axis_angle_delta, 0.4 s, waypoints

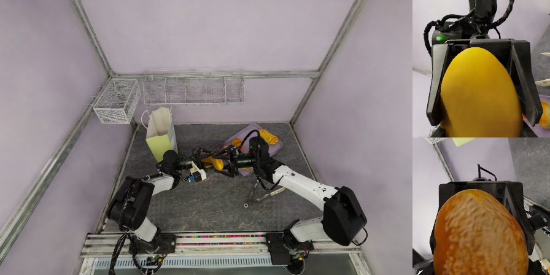R 254 21 278, 0 99 -15, -35 -14 -92, 68. L 282 28 267, 5 -99 11, -34 -12 -93, 60. Camera -114 68 900, 64 -1 -77, -2 -100 0

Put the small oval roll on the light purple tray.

right position: 0.1 0.1 0.1; rotation: 0.94 -0.33 0.09 0.5; gripper: 5.5
left position: 0.0 0.0 0.0; rotation: 0.32 -0.52 0.79 0.5; gripper: 7.5
